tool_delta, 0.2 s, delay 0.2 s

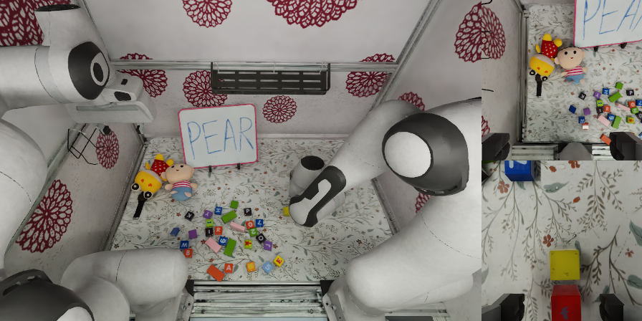R 220 827 441, -1 100 -1, 4 1 100, 58. L -314 422 454, 0 100 0, 100 0 2, 78. Camera 888, 0 77 64, 100 0 0

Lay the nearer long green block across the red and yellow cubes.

R546460477500498507519 L500500500500500500501
